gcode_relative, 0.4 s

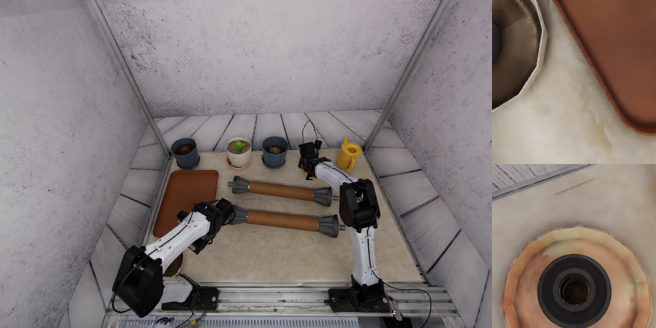R 576 -236 93, 66 -31 -68, -42 -91 1, 67. L 190 284 111, 12 47 -88, 86 -49 -14, 73. Camera -123 50 924, 65 5 -76, 1 -100 -5

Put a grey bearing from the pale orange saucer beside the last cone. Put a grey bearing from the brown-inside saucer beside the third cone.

T1 G91 G1 X0.0 Y0.0 Z0.0 A0.0 B0.0 C0.0 S67.8
T2 G91 G1 X-10.7 Y44.7 Z-2.7 A5.0 B-6.5 C14.2 S71.7
